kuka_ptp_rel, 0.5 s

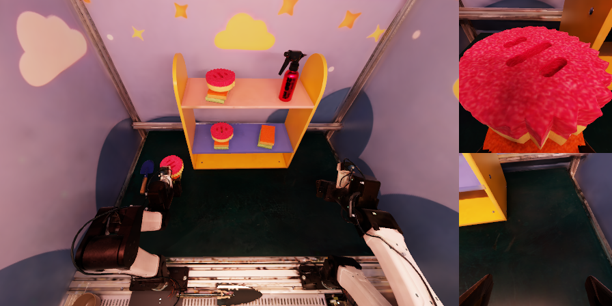R joints -7 50 37 -26 0 1, 288 -347 176, 78 -12 -62, -15 -99 0, 97. L joints 2 91 18 51 1 0, 377 318 75, 93 2 -37, 2 -100 0, 57. Camera -54 62 799, 63 -1 -78, -1 -100 1

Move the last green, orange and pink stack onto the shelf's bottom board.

L: PTP_REL {A1 -17.43, A2 -11.05, A3 -3.82, A4 -8.68, A5 -17.49, A6 -7.50}
L: GRIP(16.0)
